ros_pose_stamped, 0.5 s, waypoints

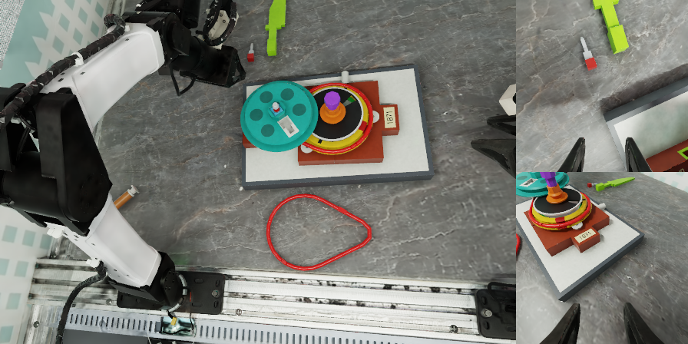R 262 -221 103, 48 70 -53, 82 -58 -3, 41. L 409 212 78, 30 -24 -92, -32 -94 14, 33. Camera -1 3 712, 31 21 -93, 7 -98 -20
right_pose: {position: {x: 0.2617, y: -0.2206, z: 0.1031}, orientation: {x: -0.780, y: -0.396, z: -0.426, w: 0.233}}
right_gripper: {position: 0.0413}
left_pose: {position: {x: 0.4091, y: 0.2124, z: 0.0780}, orientation: {x: 0.969, y: -0.148, z: 0.172, w: 0.098}}
left_gripper: {position: 0.0335}

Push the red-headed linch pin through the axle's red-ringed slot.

right_pose: {position: {x: 0.2569, y: -0.2137, z: 0.1099}, orientation: {x: -0.748, y: -0.417, z: -0.451, w: 0.252}}
right_gripper: {position: 0.0415}
left_pose: {position: {x: 0.4479, y: 0.2022, z: 0.0736}, orientation: {x: 0.981, y: -0.044, z: 0.189, w: 0.027}}
left_gripper: {position: 0.0328}
